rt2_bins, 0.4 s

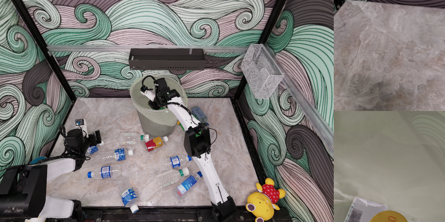R 572 10 141, 51 46 -73, 81 -54 22, 29. L 384 335 112, 88 15 -46, 16 -99 -1, 94. Camera -128 -64 881, 65 -1 -76, -1 -100 1

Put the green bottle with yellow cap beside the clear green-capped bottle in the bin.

0 128 128 129 128 128 128 255 128 128 128 128 128 128 0
